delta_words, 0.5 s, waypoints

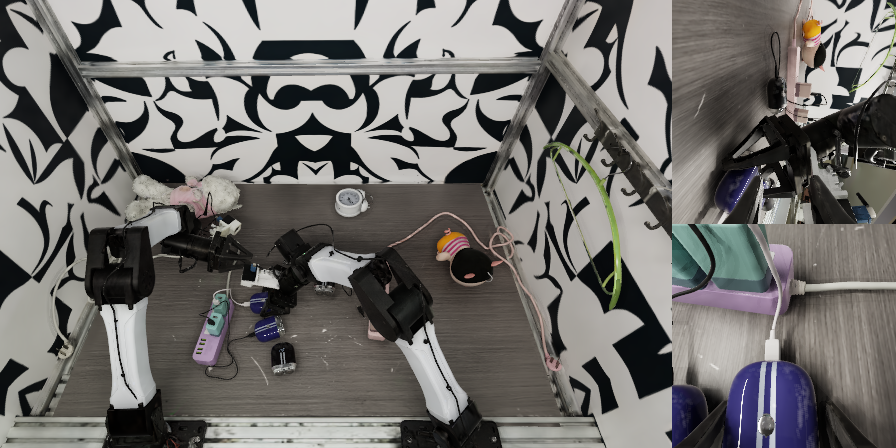R -179 873 445, -67 73 -12, -8 10 99, 68. L -228 798 523, 95 29 -9, 29 -96 -2, 31. Camera 891, 0 78 63, 100 0 0

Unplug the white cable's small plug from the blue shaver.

R right 2 down 4 near 2 tipaway 0 close 53 L down 8 cw 2 tipleft 1 close 1
